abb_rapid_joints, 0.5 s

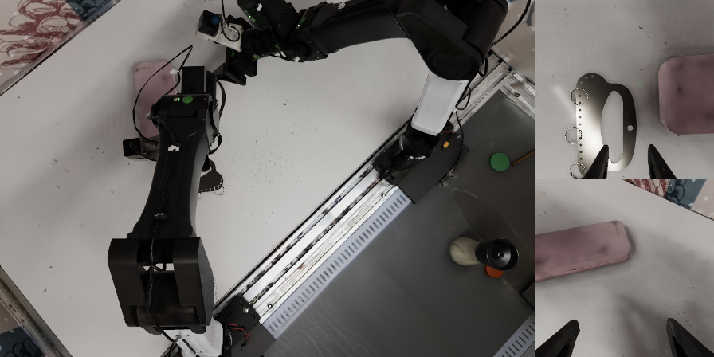R joints 17 106 55 12 -20 -15, 433 -106 74, 58 55 -60, 68 -73 -2, 82. L joints -42 118 90 -65 -21 -97, 321 94 64, 21 31 -93, 81 -58 -1, 36. Camera 86 73 770, 11 -11 -99, -69 -73 0
T_ROB_R: MoveAbsJ [17.1,105.7,54.7,11.9,-20.2,-15.5], vmax, fine, tool0;
T_ROB_R: g_MoveTo 82.5;
T_ROB_L: MoveAbsJ [-41.6,118.1,90.3,-64.6,-21.3,-96.9], vmax, fine, tool0;
T_ROB_L: g_MoveTo 36.1;

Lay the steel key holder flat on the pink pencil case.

T_ROB_L: MoveAbsJ [-42.1,121.7,86.6,-57.5,-21.4,-97.3], vmax, fine, tool0;
T_ROB_L: g_MoveTo 36.0;
